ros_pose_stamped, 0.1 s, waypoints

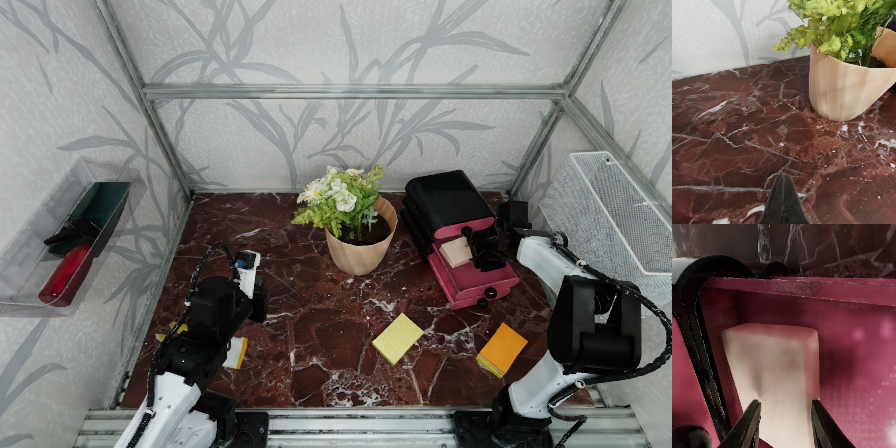R 411 -316 109, 50 13 -85, -83 -22 -52, 37. L 264 224 208, 86 -27 -43, -30 -95 1, 0. Camera -131 57 882, 64 0 -77, 0 -100 0
right_pose: {position: {x: 0.4105, y: -0.3159, z: 0.1092}, orientation: {x: -0.763, y: 0.588, z: -0.166, w: 0.213}}
right_gripper: {position: 0.0365}
left_pose: {position: {x: 0.2636, y: 0.2241, z: 0.2077}, orientation: {x: 0.837, y: -0.127, z: 0.525, w: 0.084}}
left_gripper: {position: 0.0000}

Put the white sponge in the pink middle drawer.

right_pose: {position: {x: 0.3910, y: -0.3191, z: 0.1417}, orientation: {x: -0.759, y: 0.589, z: -0.168, w: 0.222}}
right_gripper: {position: 0.0359}
left_pose: {position: {x: 0.2637, y: 0.2240, z: 0.2078}, orientation: {x: 0.836, y: -0.128, z: 0.527, w: 0.083}}
